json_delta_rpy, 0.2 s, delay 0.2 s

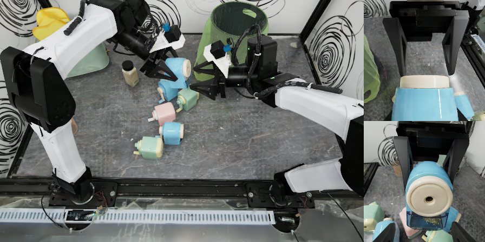R 288 -41 221, 19 95 -25, 98 -19 -1, 68. L 307 20 232, -21 -79 -58, -97 25 2, 57. Camera -129 -1 703, 49 0 -87, 1 -100 0

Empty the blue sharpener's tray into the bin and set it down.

{"right": {"position": {"x": 1.2, "y": 4.4, "z": -2.3}, "rotation": {"roll": 0.2, "pitch": 0.0, "yaw": 0.0}, "grip": 0.73}, "left": {"grip": 0.43}}
